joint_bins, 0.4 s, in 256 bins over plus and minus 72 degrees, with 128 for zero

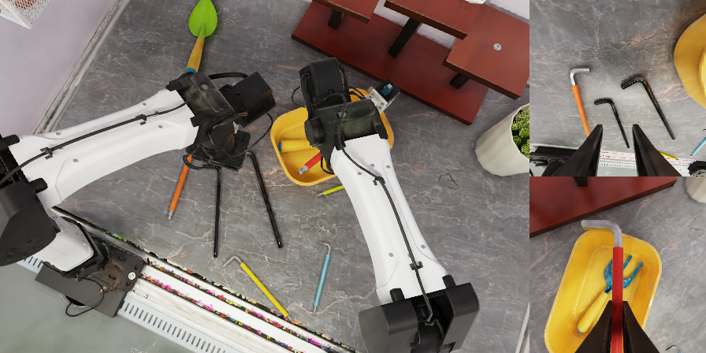R joints 38 128 115 -64 25 61, 424 -61 114, 41 -21 -89, -44 -90 1, 13. L joints -30 104 79 -65 0 -39, 289 143 88, -2 1 -100, 16 -99 -1, 42. Camera 161 -3 752, 19 8 -98, 42 -91 1

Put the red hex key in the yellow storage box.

129 129 128 129 128 129 0 132 123 120 131 128 132 117
